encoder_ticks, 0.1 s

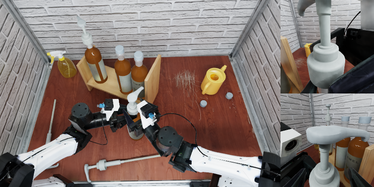R joints 63 74 36 41 27 -1, 256 13 291, 82 57 4, 57 -82 -1, 70. L joints -27 78 31 48 51 0, 255 22 252, 19 -98 1, -98 -19 -1, 29. Camera -49 -22 892, 52 2 -86, -2 -100 -3
2766,2886,2456,2513,2356,2040,70,1736,2937,2402,2589,2632,2052,29

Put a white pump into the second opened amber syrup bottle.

2813,2787,2408,2452,2396,2032,71,1731,2917,2417,2565,2644,2049,0
